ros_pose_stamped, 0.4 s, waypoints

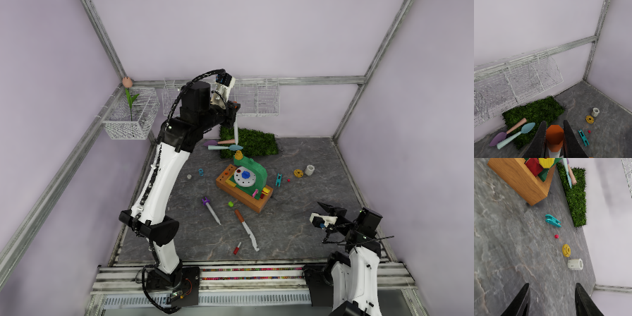R 221 -284 129, 78 45 -43, 57 -25 78, 42. L 418 57 503, 77 -58 -27, -60 -80 1, 14. Camera -113 59 888, 63 -1 -78, -2 -100 0
right_pose: {position: {x: 0.2208, y: -0.2845, z: 0.1292}, orientation: {x: 0.598, y: 0.596, z: 0.518, w: 0.138}}
right_gripper: {position: 0.0423}
left_pose: {position: {x: 0.4183, y: 0.0565, z: 0.5026}, orientation: {x: 0.756, y: -0.246, z: 0.574, w: 0.195}}
left_gripper: {position: 0.0139}

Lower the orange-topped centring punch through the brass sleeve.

right_pose: {position: {x: 0.2207, y: -0.2844, z: 0.1291}, orientation: {x: 0.598, y: 0.596, z: 0.518, w: 0.138}}
right_gripper: {position: 0.0426}
left_pose: {position: {x: 0.4067, y: 0.0504, z: 0.5070}, orientation: {x: 0.756, y: -0.241, z: 0.578, w: 0.194}}
left_gripper: {position: 0.0087}
